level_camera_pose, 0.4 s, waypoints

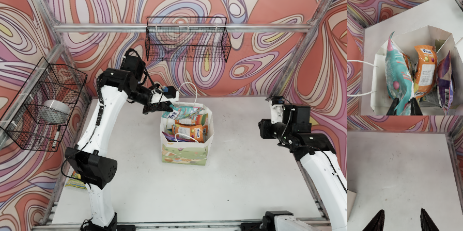R 358 606 457, 0 65 76, 100 -1 1, 40. L -13 532 479, 77 63 10, -15 33 -93, 14. Camera 880, 0 77 64, 100 0 0
R590651364500565576600499501040 L497633370577563510485533407014

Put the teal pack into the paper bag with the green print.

L497635370578562509485532406011
